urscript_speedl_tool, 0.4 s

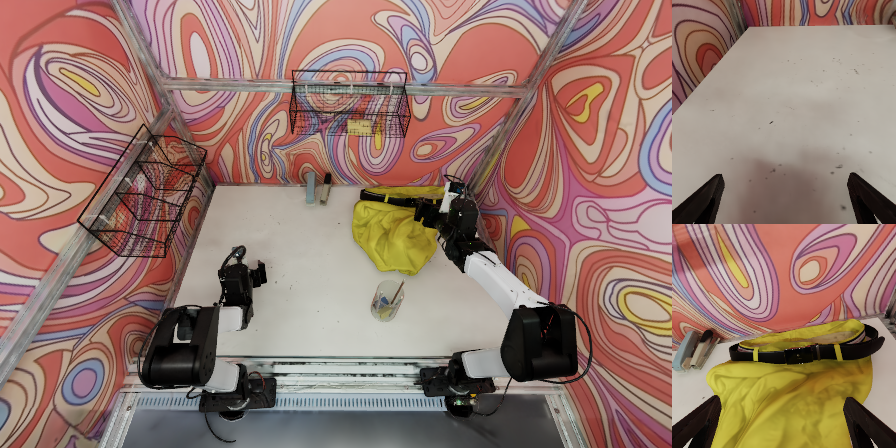R 314 665 572, -6 36 93, 97 24 -3, 92. L -298 836 448, -25 46 86, 97 9 23, 92. Camera 899, 1 80 60, 100 -1 0

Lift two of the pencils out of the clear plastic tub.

speedl(in_tool([-0.046, -0.029, -0.068, 0.33, -0.15, -0.24]), a=5) # right
rq_move(0) # right
speedl(in_tool([-0.004, 0.082, -0.075, -0.34, -0.16, 0.18]), a=5) # left
rq_move(18) # left
